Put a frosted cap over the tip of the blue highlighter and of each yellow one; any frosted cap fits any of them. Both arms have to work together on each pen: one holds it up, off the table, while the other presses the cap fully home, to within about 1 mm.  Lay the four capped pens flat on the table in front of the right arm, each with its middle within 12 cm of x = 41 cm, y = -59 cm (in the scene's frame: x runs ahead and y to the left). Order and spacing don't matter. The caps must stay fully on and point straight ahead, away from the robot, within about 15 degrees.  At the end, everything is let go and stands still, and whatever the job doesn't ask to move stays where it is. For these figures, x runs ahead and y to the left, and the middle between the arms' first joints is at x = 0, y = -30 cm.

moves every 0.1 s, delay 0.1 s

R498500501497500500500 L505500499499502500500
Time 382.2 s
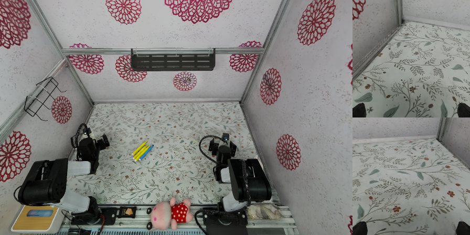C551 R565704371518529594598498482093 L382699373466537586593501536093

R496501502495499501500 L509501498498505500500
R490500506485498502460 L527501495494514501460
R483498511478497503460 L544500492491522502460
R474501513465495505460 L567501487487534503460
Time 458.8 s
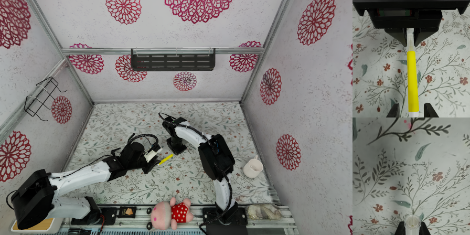C551 R499710355493600500561504421014 L475695337561566543556502417025

R568501538499458499490 L469510478495501505500
R574502541499450499490 L483512485495502505500
R576506542498445498490 L490510491496502504500
R571509537497445497490 L493506494498502502500
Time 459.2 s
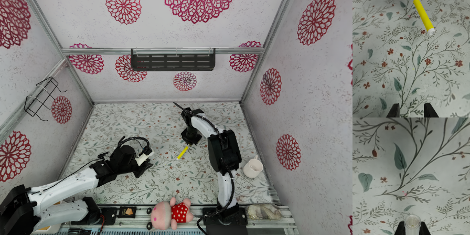C551 R520708368493600499583506444014 L468695332560569542556502417025

R566510534497446497490 L495503496
R549514526497455498490 L495502496
R536517520496464498490 L496501497
R520523514496475499490 L497501497
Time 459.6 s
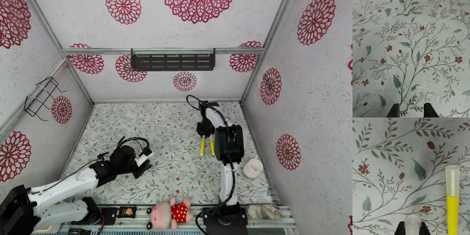C551 R543711381496600497599503487014 L467695331559570540555501417025

R509527511496484500490 L498501498
R504526509497490500490 L499501498
R503522510499494500490
R502515510500497501490
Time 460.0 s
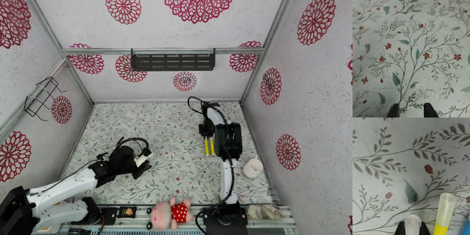C551 R545717382498600493600502499014 L466696330560570539554501416025

R502509509
R502507507
R501507505
R501507503499498501514
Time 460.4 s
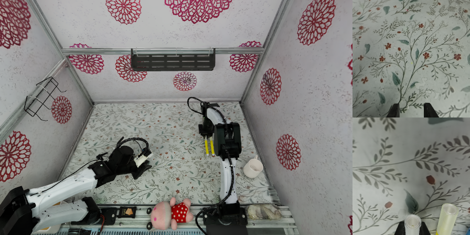C551 R544719384498600494600502500014 L466696330560570539554501416025

R501507503499498501511
R501506502499499501509
R501504502
R501501501
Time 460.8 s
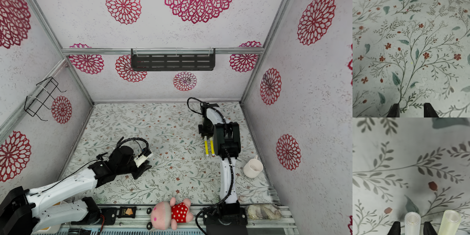C551 R544720384498600493600502502025 L466696330560570539554501416025

hold
hold
hold
hold
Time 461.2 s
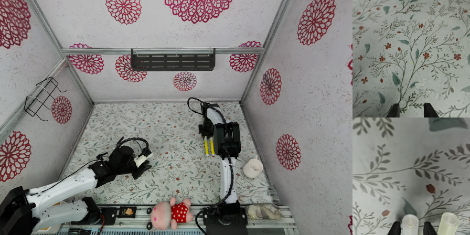C551 R545720384498600493600502502025 L466696330560570539554501416025

hold
R499495499
R499489498
R499475495498500500500
R500462491496500500500
R502460487497500500500
R505465481498500500500
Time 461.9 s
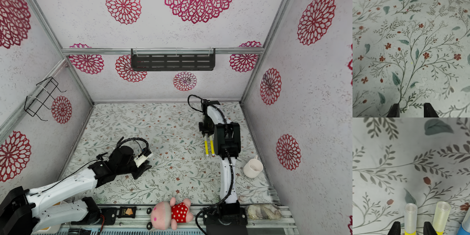C551 R545714386498600494600502502025 L466696330560570539554501416025

R513470471503500500500
R520467468510500500500
R528463466518500501500
R531460473525500501500
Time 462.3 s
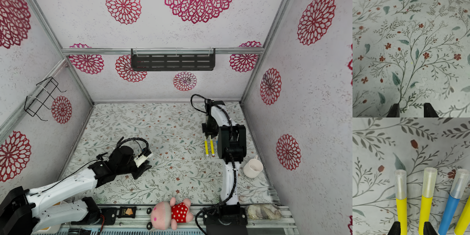C551 R549708376498600494600502501025 L466696330560570539554501416025

R527467482524499500500
R520474490521498500500
R509486500515497500500
R503495502509497500500
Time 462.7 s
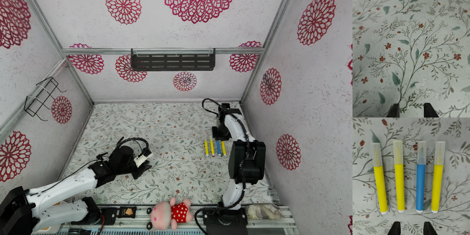C551 R560698367498599515600502500025 L466696330560570539554501416025

R498497503506498500500
R497497501504498500500
R497496500503499501500
R497496499503499501500
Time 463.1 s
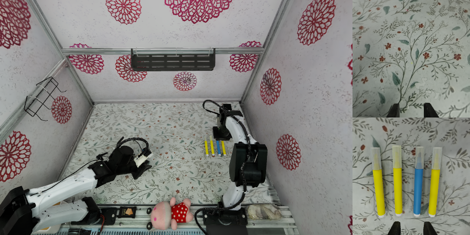C551 R560698369498598518600502502025 L466696330560570539554501416025

R498496498
R498496499
R499497500
hold
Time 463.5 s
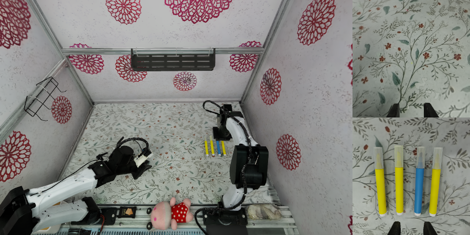C551 R559697368497598520600503502025 L466696330560570539554501416025

hold
hold
hold
hold
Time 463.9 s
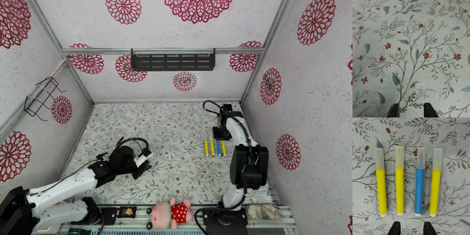C551 R559697368497598520600503502025 L466696330560570539554501416025

hold
hold
hold
hold
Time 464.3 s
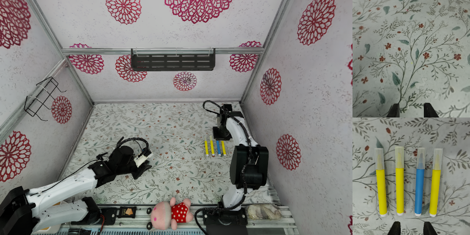C551 R559697368497598520600503502025 L466696330560570539554501416025

hold
hold
hold
hold
